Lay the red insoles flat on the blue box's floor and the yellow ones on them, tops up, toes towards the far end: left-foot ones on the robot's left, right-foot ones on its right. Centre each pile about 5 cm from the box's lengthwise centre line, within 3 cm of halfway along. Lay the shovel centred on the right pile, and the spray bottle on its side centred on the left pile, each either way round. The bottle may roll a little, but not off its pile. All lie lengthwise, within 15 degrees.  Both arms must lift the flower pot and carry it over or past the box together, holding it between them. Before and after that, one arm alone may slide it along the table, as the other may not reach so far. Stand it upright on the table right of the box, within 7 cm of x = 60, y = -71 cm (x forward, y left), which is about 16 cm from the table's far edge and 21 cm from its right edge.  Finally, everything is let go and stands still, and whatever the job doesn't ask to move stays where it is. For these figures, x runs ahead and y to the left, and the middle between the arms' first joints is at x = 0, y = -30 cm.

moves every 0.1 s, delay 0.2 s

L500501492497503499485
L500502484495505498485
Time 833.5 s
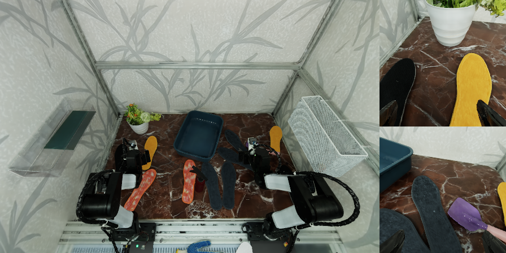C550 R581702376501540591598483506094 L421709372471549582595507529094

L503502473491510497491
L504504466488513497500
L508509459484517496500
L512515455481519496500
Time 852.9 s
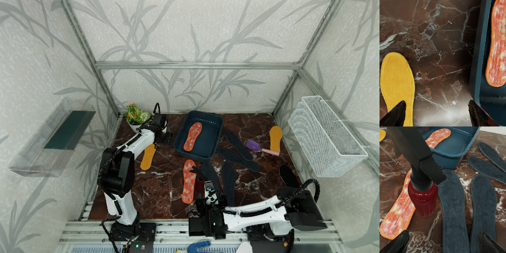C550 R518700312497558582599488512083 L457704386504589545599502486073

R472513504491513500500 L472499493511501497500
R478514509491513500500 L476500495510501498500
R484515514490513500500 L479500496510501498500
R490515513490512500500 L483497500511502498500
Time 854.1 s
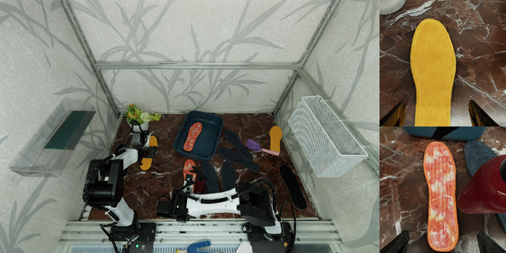C550 R497711317507576565599502487083 L437718377502585553600501493073

R502506505497505497500 L497490503507503499500
R504505504497504497500 L498489503506503499500
R506504503498503496500 L500488504506503499500
R507502502499502496500 L501486505506503499500
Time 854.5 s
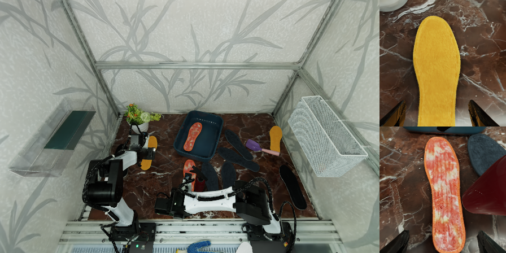C550 R495713318508578562599503484083 L435719376503584554600501493073

R507502502500501495500 L503486505505503499500
R507501502500501495500 L502487504505503499500
R507501502500501495500 L502487504505503500500
R507501502500501496500 L502488503504502500500
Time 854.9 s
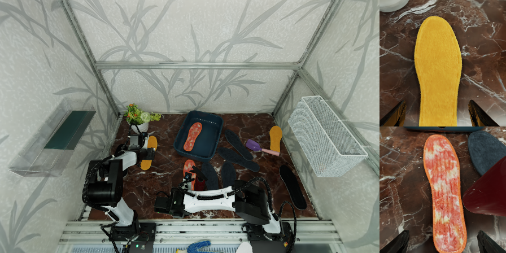C550 R495713318508578562599503483083 L435719376503583555600501493073

R506500501500501496500 L502492502
R505500501 L501498500
R503500500
hold
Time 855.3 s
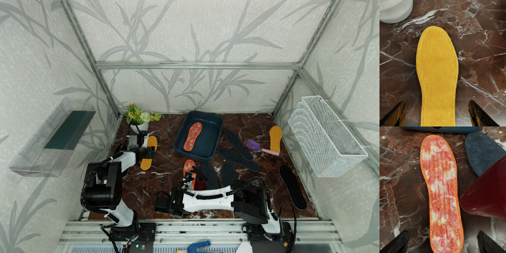C550 R496713318511578561598500482083 L435716377504581558600501491073

hold
hold
hold
R501507500 L499509499500500500507
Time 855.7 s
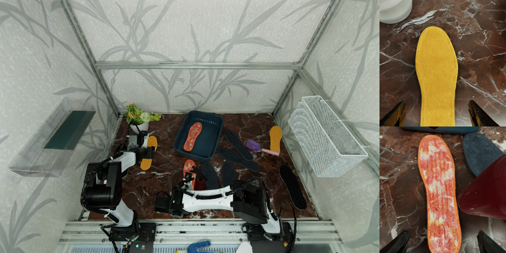C550 R497713318512578561598499482083 L435716377504581558600501491073

R502515500 L497516498500499500507
R503521500 L497522498
R504525500 L497523500
R502522500 L498521501
R500517500 L498516502
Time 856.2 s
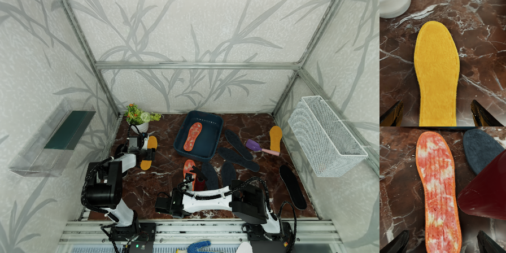C550 R498717318513578561598498482083 L435720376504581558600501491080

R500514500 L498513503
R500513500 L499513503
R501514500 L499514502
R501514500 L500515500
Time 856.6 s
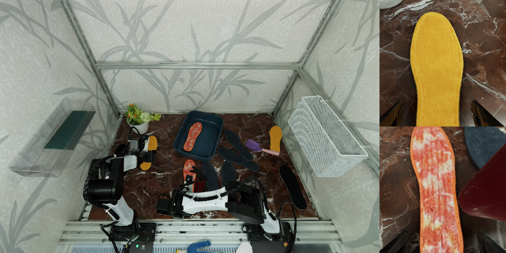C550 R498721318512578561598499482083 L435723376504581559600501491080

R502513500 L500513500499500500500
R502509500 L500510500
R502506500 L500507500
R501505500 L500507500
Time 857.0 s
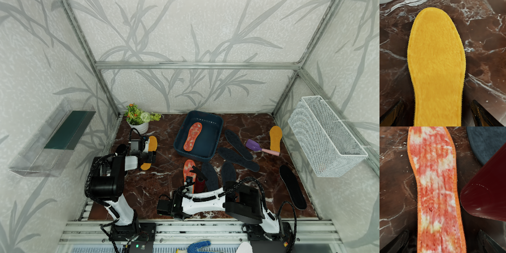C550 R498724318512578561598499482083 L435726376504580559600501491080

R502505500 L500507499
R502505500 L500507498
R502504500 L500505498
R502503500 L500505497
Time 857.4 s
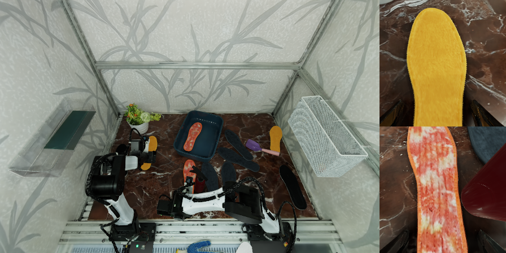C550 R497724318512578561598500482083 L435726377504580560600502491080

R503503499 L500505497
R502503499 L500505496
R502503499 L500505496
R502503498 L500505496497500500500
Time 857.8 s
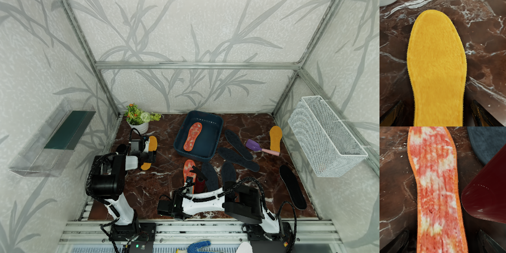C550 R498724319512577562598500482083 L435726378504580560600502491080

R502503498 L500505496497500500500
R501503498 L500505496
R501501497498499500495 L500502496497500500495
R501500497498499500495 L500499496497500500495
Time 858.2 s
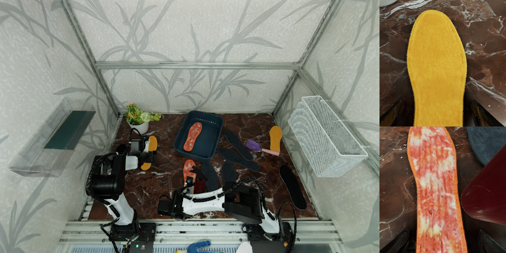C550 R498724319512577563598500482083 L435726378504580560600502491080

R501500497498499500490 L500500496497500500490
R501500496497499500490 L500500496497500500490
R500500496497499500490 L500500496498500499490
R500500496496499500490 L500500496498500499490
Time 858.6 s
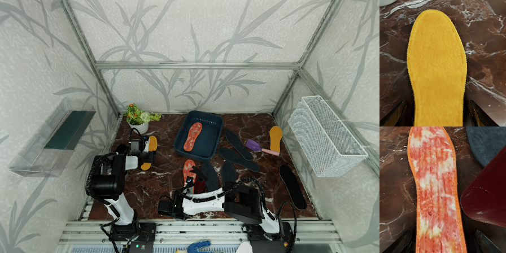C550 R498724319512576564598500482071 L435726378504580560600502491068

R500500495496499500490 L500500496498500499490
R500500495496500500490 L501500496498500500490
R501500495497500500490 L501500496498500500490
R501500496497500500490 L501500496498500500495
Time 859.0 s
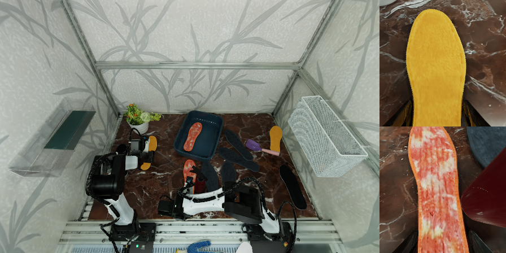C550 R498724319511576564598500482058 L435726377504580560600502491060

R501499496497500500495 L501498496498500500495
R501497496497500500495 L501497496498500500495
R501494496497500500495 L501494497499500500505
R501491496497500500505 L501492499
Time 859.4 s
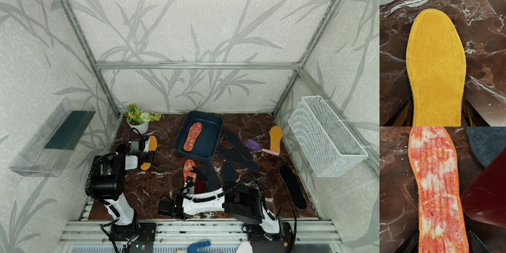C550 R498724319511576564598500482057 L435726377504581559600502491060

R501491496497500500500 L501492501
R501491495497500500500 L501493502
R501491496497500500500 L501493504
R501492496497500500500 L500493504
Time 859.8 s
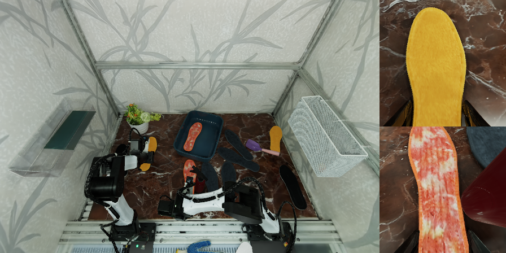C550 R498724319511576564598500482057 L435726375504582557600502491060

R501491496497500500500 L501493504
R501491496497500500500 L500493505
R500492496 L501493505
R499492498 L500493506
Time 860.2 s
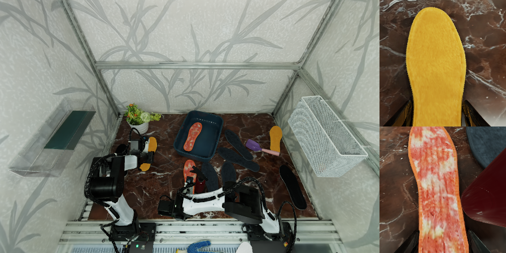C550 R498724319512577563598499482057 L435726375504582557600501491060

R497493500 L500493506
R496493501 L500494506
R495494502502500502500 L500494506
R494494503502499503500 L500494506
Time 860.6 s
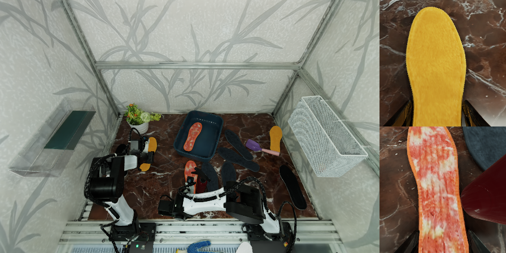C550 R499724317514579560598497482057 L435726375504583556600501491060

R494495504502500503500 L500494506
R494496503502500503500 L500494506
R495497503502500502500 L500494506
R496499503 L499494506
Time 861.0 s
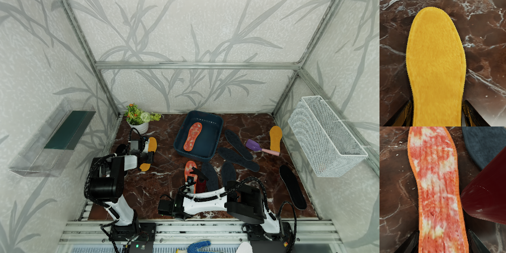C550 R499723317513579560598497482057 L435726375504583556600501491060

R497499503 L499494506
R498499502 L499496505
R499499502 L500497504
R500500502 L500498503
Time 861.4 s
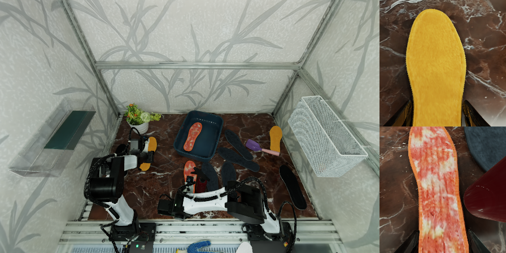C550 R498722318512579560598499482057 L435725376504582557600501491060

L500499502
hold
hold
hold
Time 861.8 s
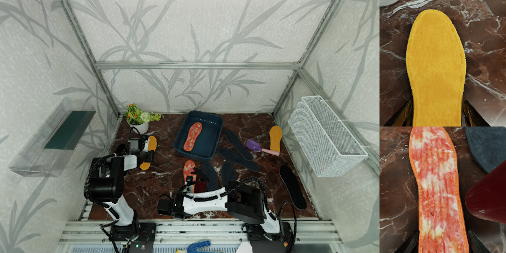C550 R498722318511578561598500482057 L435724376504581559600501491060

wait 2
R500492499
R500482499500499500500
R497473498500497499500
R495466497500495498500
R491463495500492497500
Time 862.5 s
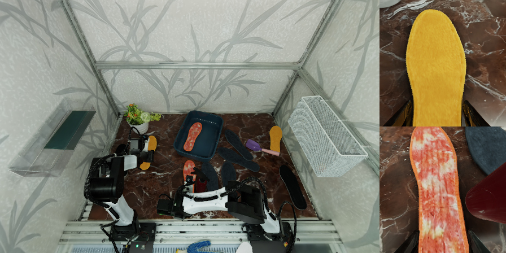C550 R497719318511578562598500482057 L435724377504581559600501491060

R491464494500490496500
R489463491500487494500
R487460490500485493500
R484453494501484493500
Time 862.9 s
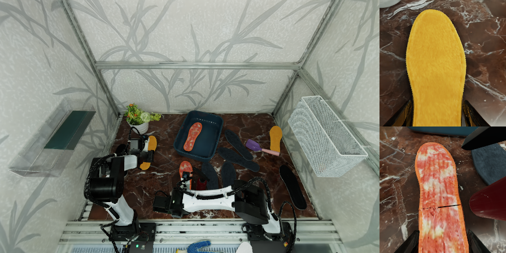C550 R492709318507578562599500489057 L435724377504581559600501491060

R484448498502484493500
R492462499501488493500
R501480499501492493500
R507497497500495492500
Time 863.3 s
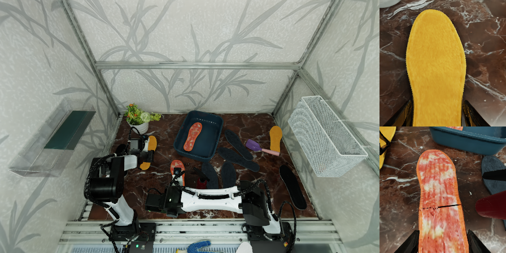C550 R484694318499577564600500503057 L435724377504581559600501491060

R507502496500497494500
R504501497500498496500
R503501497500498497500
R502501497
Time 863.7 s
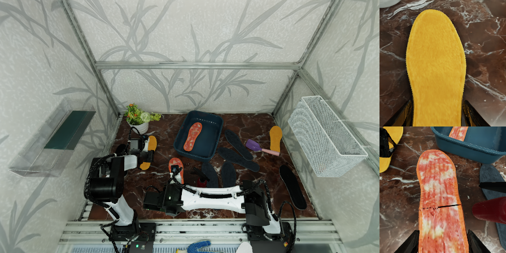C550 R486693318500577564600495506057 L435724377504581559600501491060

R501501498
hold
hold
hold
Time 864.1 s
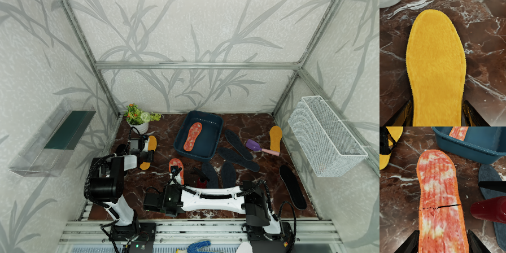C550 R486693317501577564599493507057 L435724377504581559600501491060

hold
R500489505
R500476510
R502458515498498500500
R504446518497495499500
R516449532496496498500
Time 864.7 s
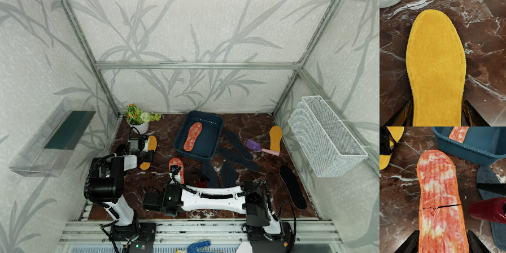C550 R485687317500576564599493509057 L435724377504581559600501491060

R525455541494497497500
R529469543493500498500
R525479541493502499500
R520486536493502501500
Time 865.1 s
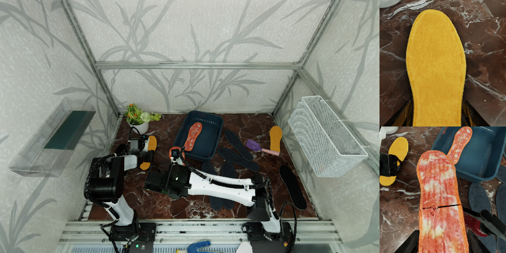C550 R491673331502577564599490509057 L435724377504581559600501491060

R516494534493504503500
R515499535494505504500
R514502537494507505500
R512507537495507506500
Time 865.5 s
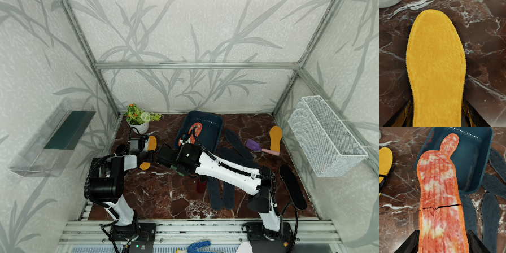C550 R500670343508579560599488503057 L435724377504581559600501491060

R510511538495508507500
R508518538495508506500
R501518526496505505500
R499523527496506505500
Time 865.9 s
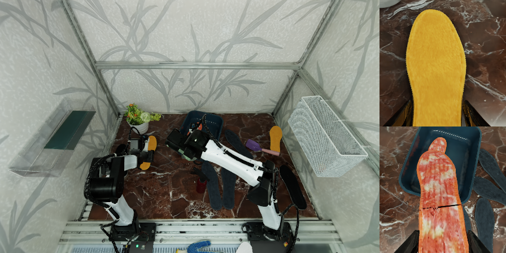C550 R508670355512581558599490493057 L435724377504581559600501491060

R500527529496507506500
R504532535495509506500
R503528529496507505500
R503530529496507505500
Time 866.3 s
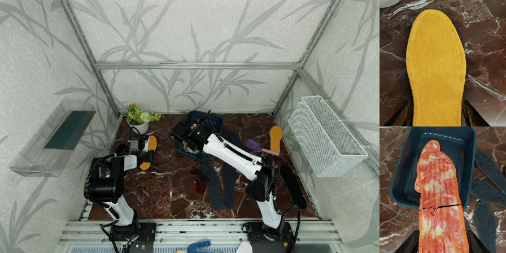C550 R511674363515582556599492486057 L435724377504581559600501491060

R502531529497507506500
R504535534497508506500
R502532528497507505500
R503534530498507505500
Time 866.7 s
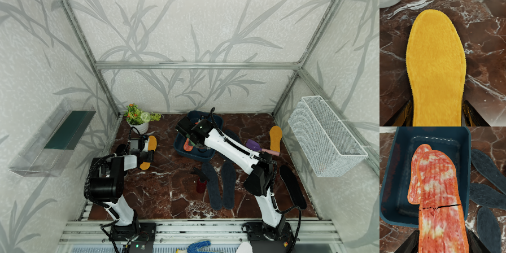C550 R516679372518582554597494478057 L435724377504581559600501491060

R502534530499507505500
R504537535499509506500
R502533528498507505500
R503536527499508506500
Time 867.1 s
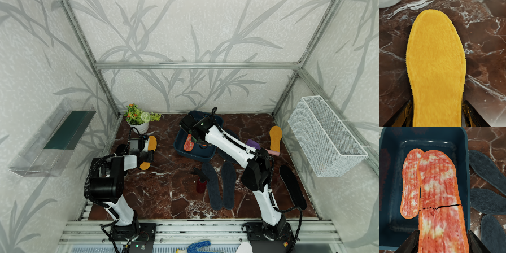C550 R520686380521582553595494471057 L435724377504581559600501491060

R499536526501507507500
R499539527502508508500
R497549519501507506500
R495552510500505505500
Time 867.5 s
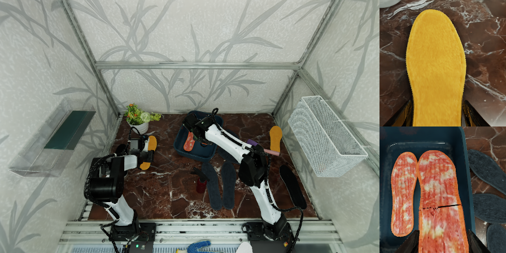C550 R523694386524582552593495465057 L435724377504581559600501491060

R491548504500503505500
R489537504501502506500
R488529505502502506500
R488527504501502506500
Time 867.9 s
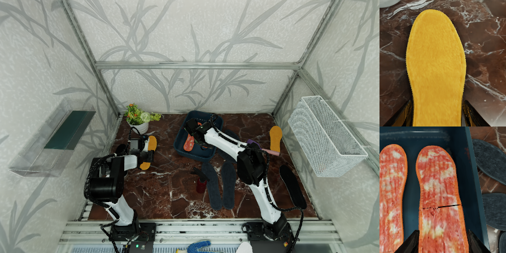C550 R524706387526583550592494462057 L435724377504581559600501491060

R488526502500502505500
R489525500500501504500
R491526499499501504500
R492526498499501503500
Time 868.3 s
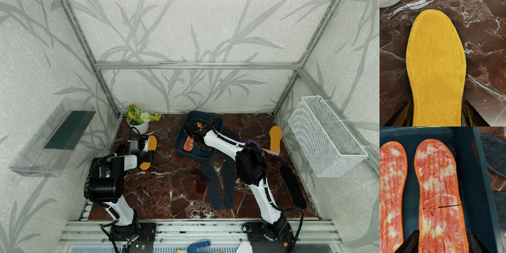C550 R523709387525582551592497461057 L435724377504581559600501491060

R492523500499501503500
R491522500500501504500
R492521500499501503500
R494520500499501503500
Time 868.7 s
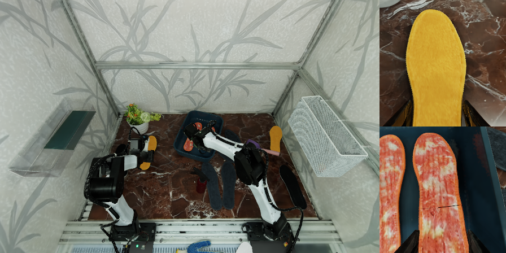C550 R522712387524582551592497461057 L435724377504581559600501491060

R494516501499501503500
R494515501499501503500
R494515501499501503500
R494515501499501503500
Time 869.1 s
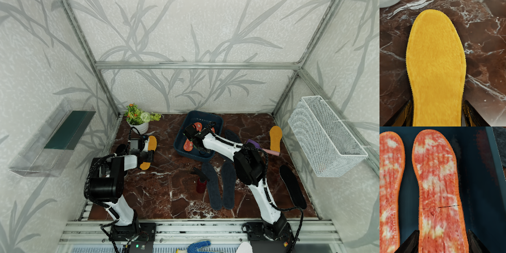C550 R522713386524582551592497461057 L435724377504581559600501491060

R495514500
R496511499
R497505499
R498501500
